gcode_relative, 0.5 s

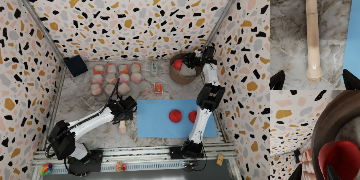R 611 -363 161, 65 57 -50, -30 -41 -86, 41. L 213 85 115, 25 -1 -97, 3 -100 2, 93. Camera -89 21 978, 49 -3 -87, -4 -100 1

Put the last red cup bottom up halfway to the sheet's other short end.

T1 G91 G1 X1.2 Y0.8 Z-0.5 A0.0 B0.0 C-0.1 S42.4
T2 G91 G1 X4.7 Y-2.5 Z13.4 A-2.1 B-3.0 C-3.0 S94.0
